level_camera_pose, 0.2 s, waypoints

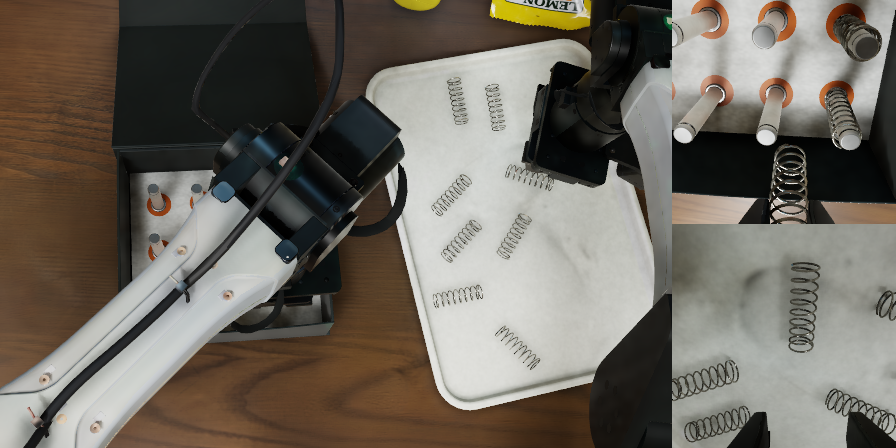R 284 783 275, -5 100 4, -24 3 -97, 29. L 18 740 135, -3 100 -2, 100 3 9, 14. Camera 872, 10 96 24, 99 -11 0
R571696319495600504476503403029 L504685284497600498600503509014

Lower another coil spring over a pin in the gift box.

R575702317500600499473499404030 L504682285499600501600501509000
